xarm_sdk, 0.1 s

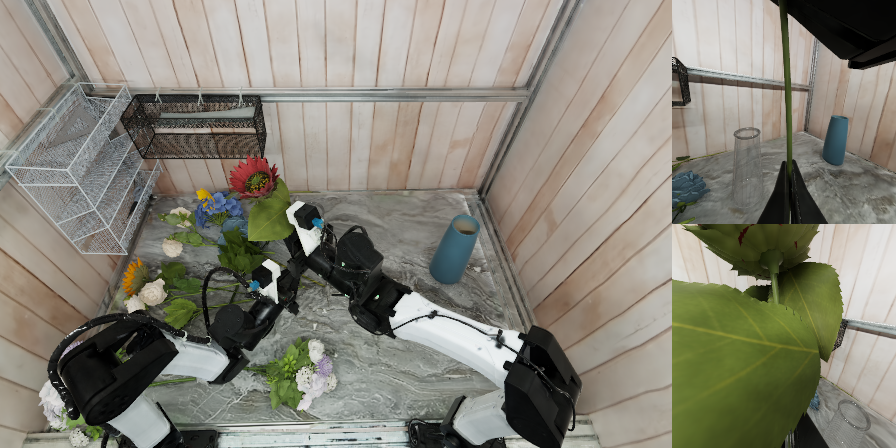R 313 50 369, 66 75 6, 75 -66 4, 5. L 309 24 235, 77 -59 23, -62 -78 6, 3. Camera -117 -42 901, 63 -2 -77, -3 -100 0
right.set_servo_cartesian([312.6, 49.8, 369.1, 28.5, -85.8, -159.6])
right.set_gripper_position(41)
left.set_servo_cartesian([308.9, 23.9, 234.6, 14.5, -76.2, 127.5])
left.set_gripper_position(24)

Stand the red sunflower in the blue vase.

right.set_servo_cartesian([308.3, 49.8, 382.5, 4.5, -83.6, -135.1])
right.set_gripper_position(0)
left.set_servo_cartesian([309.0, 22.9, 231.0, 14.1, -77.2, 127.5])
left.set_gripper_position(0)
